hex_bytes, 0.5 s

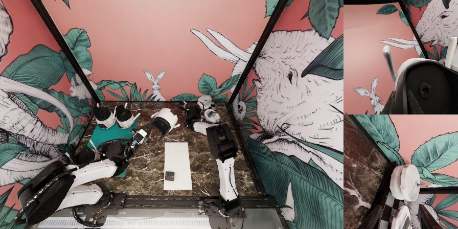R 187 695 635, 36 34 87, 44 -88 16, 53. L -96 506 354, 64 -36 68, 76 44 -48, 17. Camera 795, 1 77 64, 100 -1 0

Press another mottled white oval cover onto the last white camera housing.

8797957C656D69C5047268008037FA8047FADBBFF8
